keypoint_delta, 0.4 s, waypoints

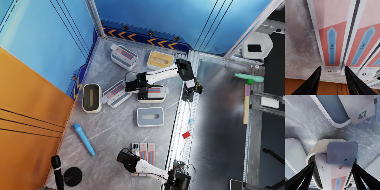R 1 1218 384, 2 100 4, 0 -4 100, 87. L -49 1249 -90, -4 99 -16, 100 3 -4, 57. Camera 1299, 0 96 29, 100 0 0

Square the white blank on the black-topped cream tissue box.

R499502499501499505501500496 L497497501505501499496500500
